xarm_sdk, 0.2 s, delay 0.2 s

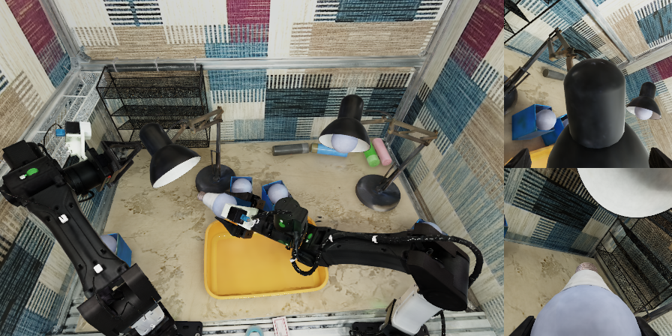R 247 141 256, 46 88 -5, 76 -37 53, 65. L 278 344 415, 76 -62 -21, -22 -54 81, 80. Camera -163 71 886, 65 0 -76, 1 -100 0
right.set_servo_cartesian([247.4, 140.6, 256.1, 95.8, -57.6, 147.5])
right.set_gripper_position(601)
left.set_servo_cartesian([277.7, 344.0, 415.2, 104.5, -32.7, 42.7])
left.set_gripper_position(739)

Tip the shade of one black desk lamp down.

right.set_servo_cartesian([233.8, 152.3, 277.5, 83.0, -35.8, 152.1])
right.set_gripper_position(554)
left.set_servo_cartesian([279.9, 344.1, 421.9, 100.8, -29.6, 43.6])
left.set_gripper_position(738)
